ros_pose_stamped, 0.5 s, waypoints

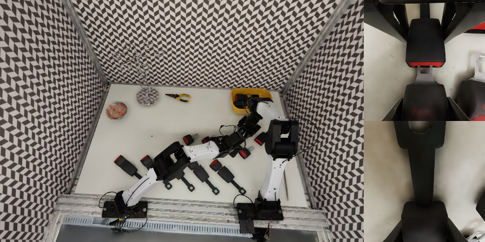R 391 -290 21, -12 11 -99, -71 -71 1, 49. L 325 -224 21, 47 -46 -75, -71 -71 -1, 50. Camera -117 49 971, 53 0 -85, 1 -100 0
right_pose: {position: {x: 0.3911, y: -0.2903, z: 0.0211}, orientation: {x: -0.920, y: 0.382, z: 0.078, w: 0.026}}
right_gripper: {position: 0.0489}
left_pose: {position: {x: 0.3251, y: -0.2236, z: 0.0205}, orientation: {x: 0.863, y: -0.358, z: 0.330, w: 0.132}}
left_gripper: {position: 0.0501}

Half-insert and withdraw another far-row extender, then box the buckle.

right_pose: {position: {x: 0.3904, y: -0.2890, z: 0.0213}, orientation: {x: -0.920, y: 0.383, z: 0.081, w: 0.029}}
right_gripper: {position: 0.0335}
left_pose: {position: {x: 0.2992, y: -0.1946, z: 0.0268}, orientation: {x: 0.867, y: -0.362, z: 0.318, w: 0.127}}
left_gripper: {position: 0.0372}
